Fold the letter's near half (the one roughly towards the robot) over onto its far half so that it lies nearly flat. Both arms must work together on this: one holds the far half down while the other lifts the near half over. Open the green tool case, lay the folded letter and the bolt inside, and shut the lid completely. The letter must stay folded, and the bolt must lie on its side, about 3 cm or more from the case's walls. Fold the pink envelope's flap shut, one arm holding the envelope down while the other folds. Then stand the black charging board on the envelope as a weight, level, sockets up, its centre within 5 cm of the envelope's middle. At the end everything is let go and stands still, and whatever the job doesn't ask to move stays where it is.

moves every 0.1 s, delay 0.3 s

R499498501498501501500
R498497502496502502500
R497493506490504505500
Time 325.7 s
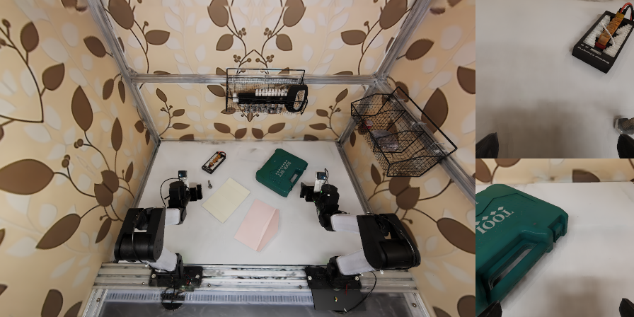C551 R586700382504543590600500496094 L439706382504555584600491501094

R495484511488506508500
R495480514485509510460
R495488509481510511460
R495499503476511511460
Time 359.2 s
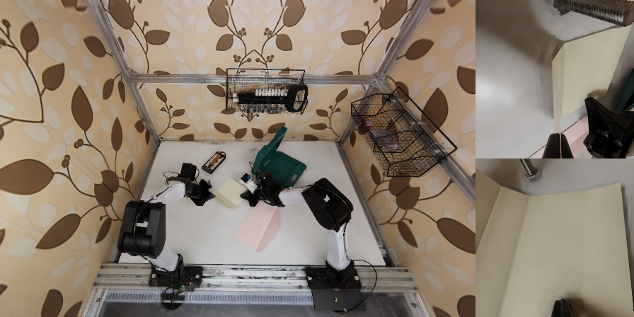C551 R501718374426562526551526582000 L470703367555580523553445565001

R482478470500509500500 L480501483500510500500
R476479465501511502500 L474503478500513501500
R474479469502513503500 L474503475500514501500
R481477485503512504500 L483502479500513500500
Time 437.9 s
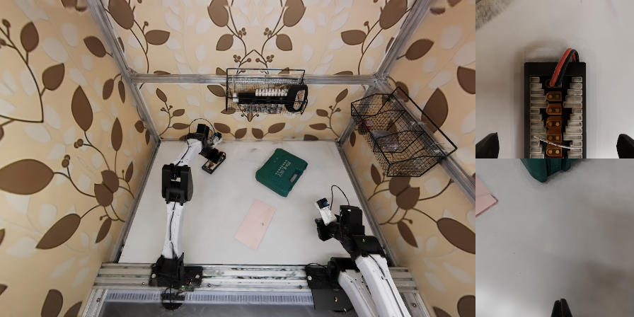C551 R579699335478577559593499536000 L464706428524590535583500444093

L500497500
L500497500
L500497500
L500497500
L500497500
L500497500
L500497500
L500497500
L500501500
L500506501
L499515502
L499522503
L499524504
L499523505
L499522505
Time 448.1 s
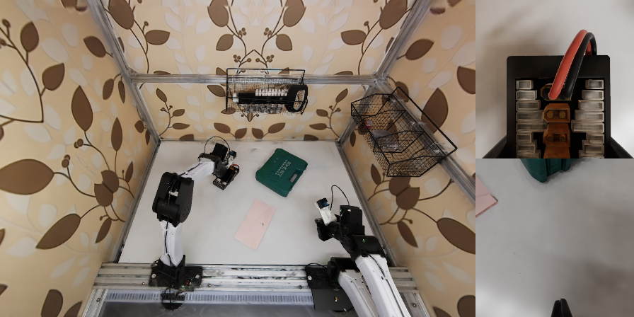C551 R579699335478577559593499536000 L484707395525591532583498444067

L519502468503495501490
L518503468503495501490
L517504468503495501490
L517504468503495502490
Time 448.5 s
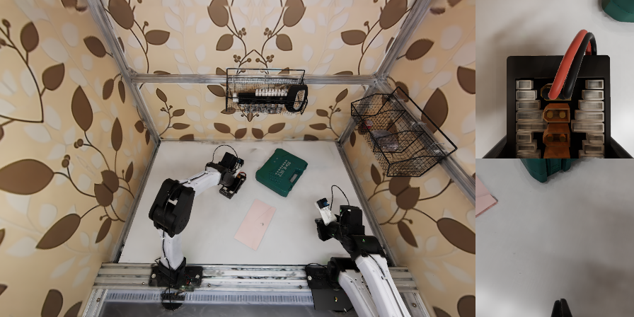C551 R579699335478577559593499536000 L493707383524591533583498444067

L518504468503494502490
L517504468503494502490
L516504467503494502490
L515505467503494502490
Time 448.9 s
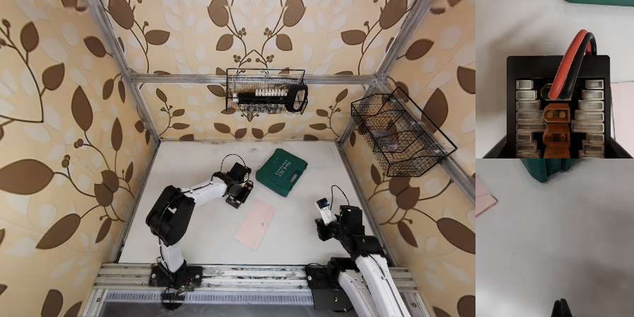C551 R579699335478577559593499536000 L502707370525591533583498444067

L515505468503493502490
L515505468503493502490
L514507468503493502490
L511509470503493503490
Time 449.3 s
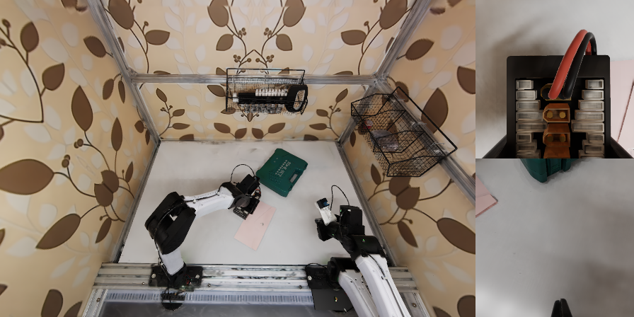C551 R579699335478577559593499536000 L510706358525591533583498445067

L507510474503493503490
L500509486503494503490
L495516492503494504490
L492521496503495505490
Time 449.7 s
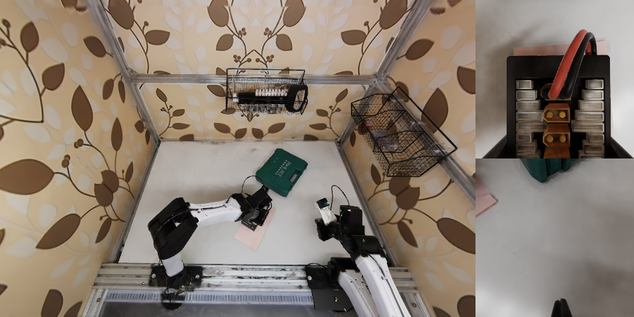C551 R579699335478577559593499536000 L519707346526590534584497445067

L493524497503495505490
L494523498503496505490
L495525500503497505490
L492526502503497505490
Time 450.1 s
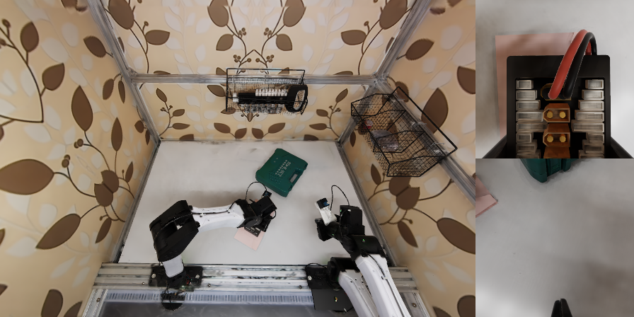C551 R579699335478577559593499536000 L521708341525590535585496448067

L490527503503497505490
L490526503503498505490
L492524504503498505490
L492523504503498505490
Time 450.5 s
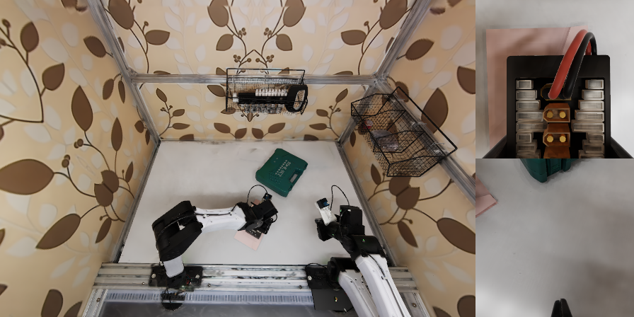C551 R579699335478577559593499536000 L522710340525590535586496449067

L492522504503498505490
L490520503503498506490
L490518503503498506490
L489517502503498506490
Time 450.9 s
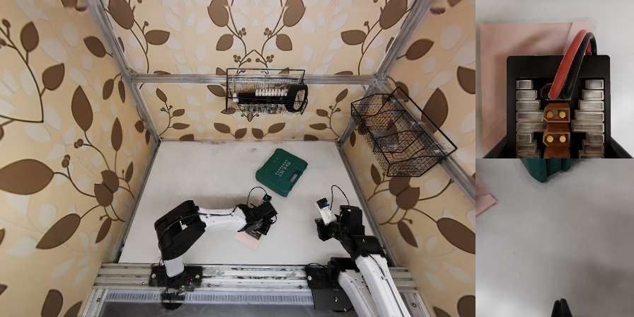C551 R579699335478577559593499536000 L522713340526590535586496449067

L489517502503499506490
L489517502502499506490
L490515502502499505490
L494508502501499503490
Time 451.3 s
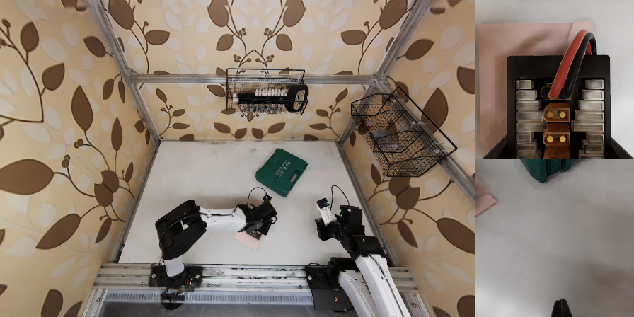C551 R579699335478577559593499536000 L522714340525590536586496449067

L498502502
hold
hold
hold
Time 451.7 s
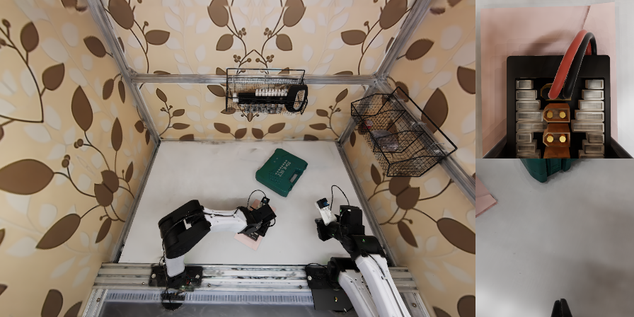C551 R579699335478577559593499536000 L520718340521590537587500450067

hold
L500500500500500500528
L500500500500500500528
L500500500500500500525
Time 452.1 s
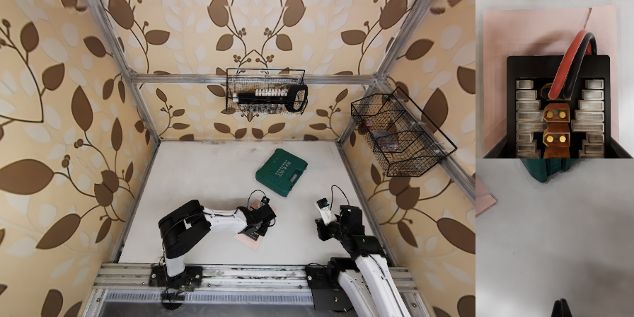C551 R579699335478577559593499536000 L520718341521590538587501450067

hold
L499501499
L499501499
hold
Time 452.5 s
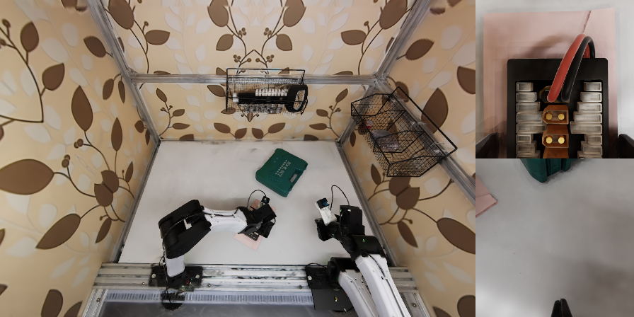C551 R579699335478577559593499536000 L520718341521590538587501450093

hold
L499497499
L499493499
L499481499
L500469499
L498451498
L495438496
L482438487
L470445479
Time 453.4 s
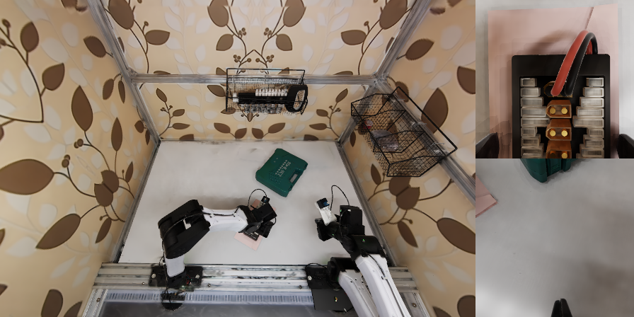C551 R579699335478577559593499536000 L519715341519591537587502450093

L466463477
L468477479498500503500
L476494485498499505500
L483502489497499505500
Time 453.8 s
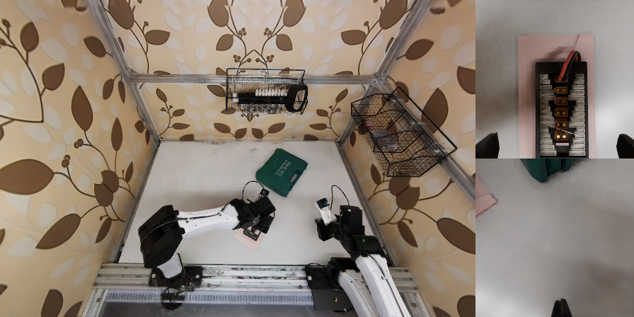C551 R579699335478577559593499536000 L516697338524589540586499450093

L490502493498499503500
L493500496
L494499496
L495499497
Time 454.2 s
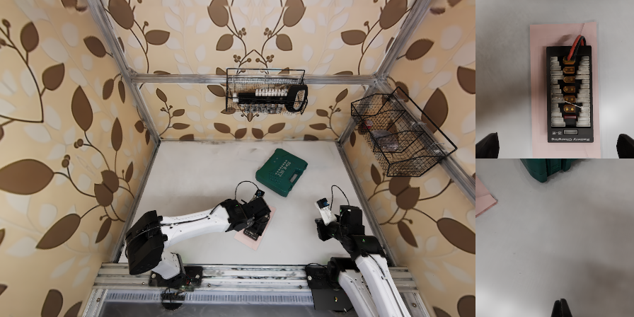C551 R579699335478577559593499536000 L511693335522590539586501450093

L495499497
L497498498
L499497499
L500498499
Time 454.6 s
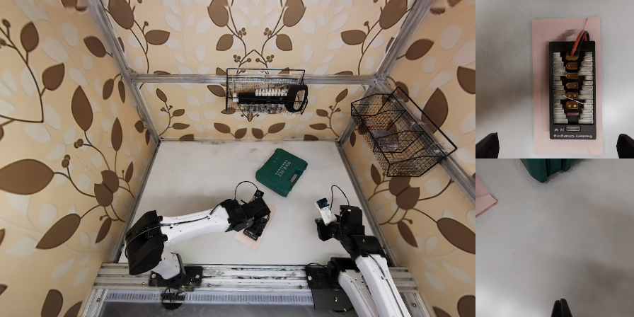C551 R579699335478577559593499536000 L510693334520590538587501450093

hold
hold
hold
hold
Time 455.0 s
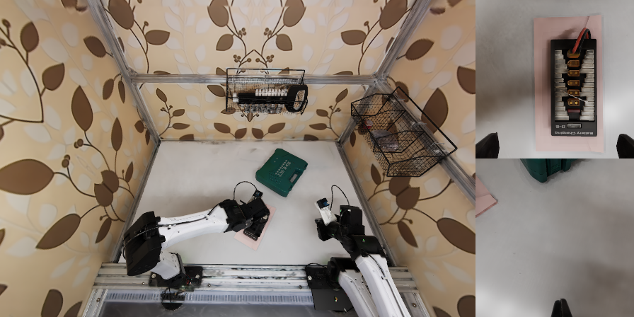C551 R579699335478577559593499536000 L509693334520590538587501450093

hold
hold
hold
hold
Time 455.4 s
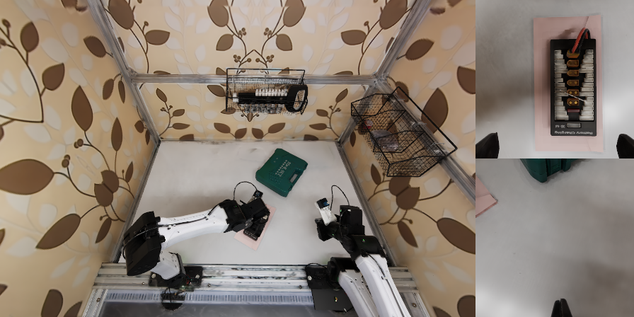C551 R579699335478577559593499536000 L509693334520590538587501450093

hold
hold
hold
hold
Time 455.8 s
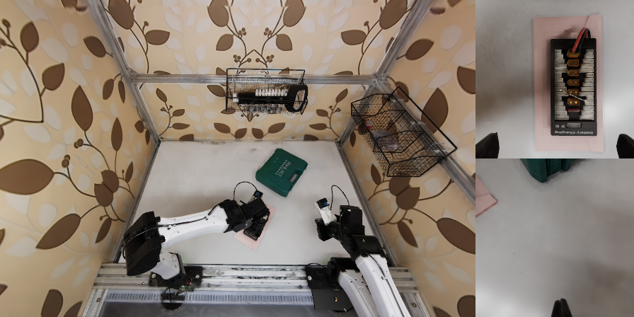C551 R579699335478577559593499536000 L509693334520590538587501450093

hold
hold
hold
hold
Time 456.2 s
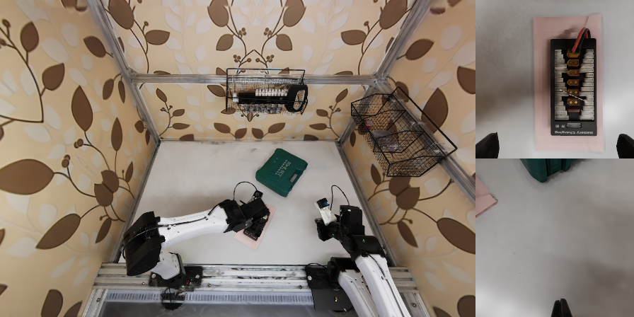C551 R579699335478577559593499536000 L509693334520590538587501450093

done
